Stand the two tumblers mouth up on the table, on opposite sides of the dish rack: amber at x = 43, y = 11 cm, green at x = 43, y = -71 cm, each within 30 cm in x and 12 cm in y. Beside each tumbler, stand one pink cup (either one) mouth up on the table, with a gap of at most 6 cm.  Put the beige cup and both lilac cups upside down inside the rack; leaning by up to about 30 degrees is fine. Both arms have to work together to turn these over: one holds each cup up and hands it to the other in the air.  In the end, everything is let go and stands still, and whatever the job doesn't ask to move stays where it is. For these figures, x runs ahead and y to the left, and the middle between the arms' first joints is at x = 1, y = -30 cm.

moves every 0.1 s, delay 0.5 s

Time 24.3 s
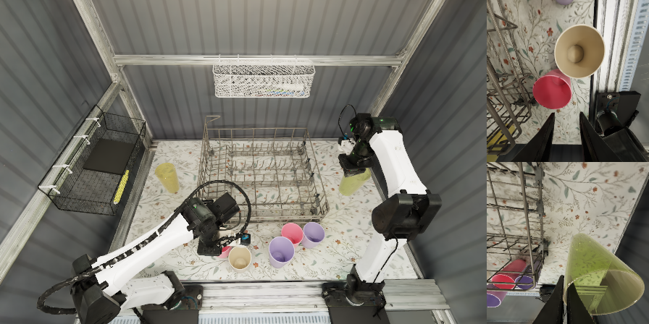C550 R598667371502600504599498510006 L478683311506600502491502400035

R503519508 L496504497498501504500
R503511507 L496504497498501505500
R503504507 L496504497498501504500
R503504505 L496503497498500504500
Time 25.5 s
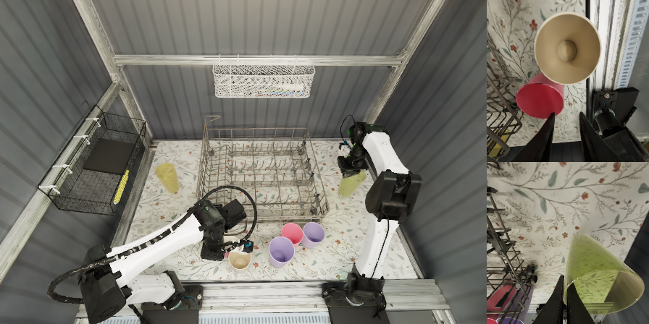C550 R607688384500600499600500501006 L478688308499600497488497401035

hold
hold
R500500500500500500529 L503505504
R500500500500500500529 L505512507
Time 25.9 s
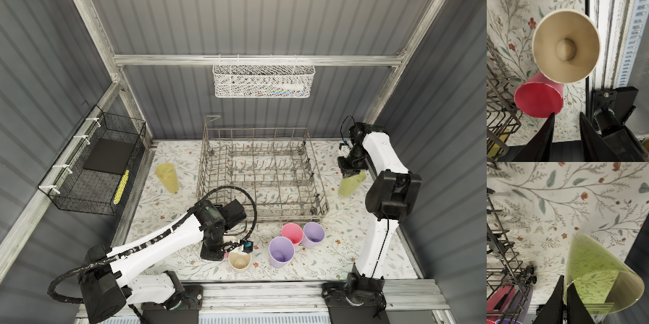C550 R607689384500600499600500501006 L477688308498600497488497401035

R500488500500500500521 L506522508
R500477500 L507530507
R496465494500497500500 L505530506
R492460485499494500500 L506526507502501497500
R478467463496484500500 L507516507503501496500
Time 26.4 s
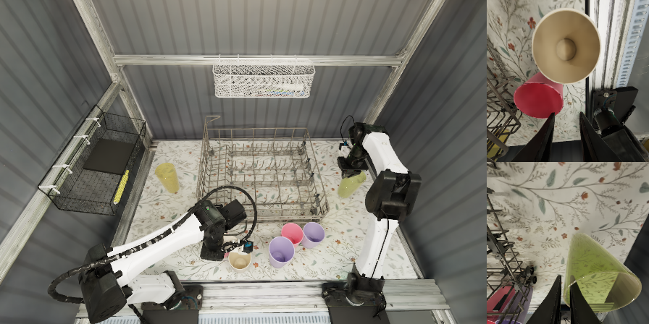C550 R607689384500600499600500501023 L477688308498600496488496401035

R468469448495475500500 L506508507503501496500
R455471430496464500500 L505503506502501497500
R449471424499458501500 L503502504
R449478421500455501500 L502502503
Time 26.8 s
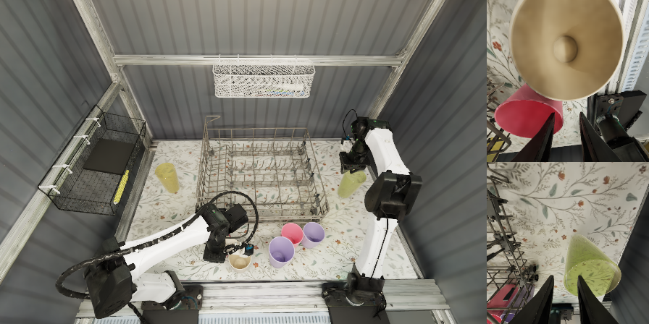C550 R608682386501600502600499501034 L478696308495600495488494401035

R451485424501454501500 L502502502
R452494426501453502500 L501502502
R453500426501453503500 L501502501
R454507429501454504500
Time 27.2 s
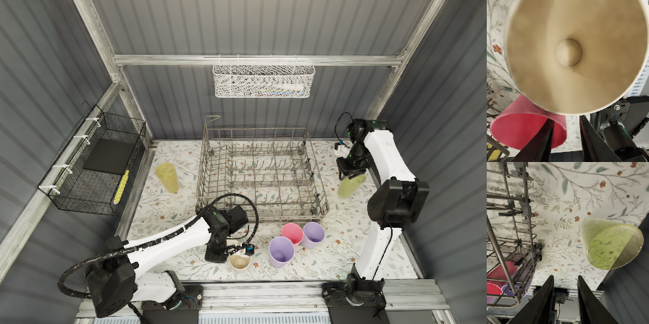C550 R600677374500600496599501517034 L479699309497600496488496401035

R453513433501455505500
R459523447501461505500
R464530459500468505500
R475531477500479504500
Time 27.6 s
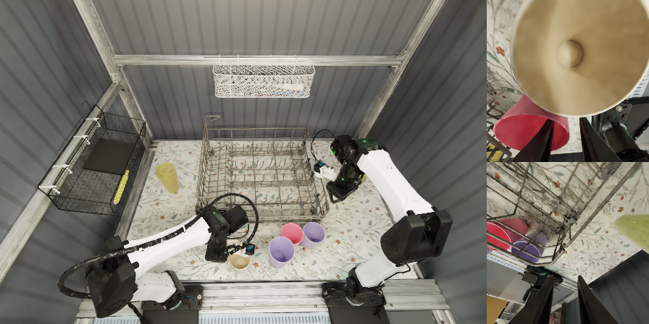C550 R581672345501600494577503563034 L479699310498600497488497401035

R482528489501487504500
R489516497503493504500
R492507500503495504500
R494501500503496504500
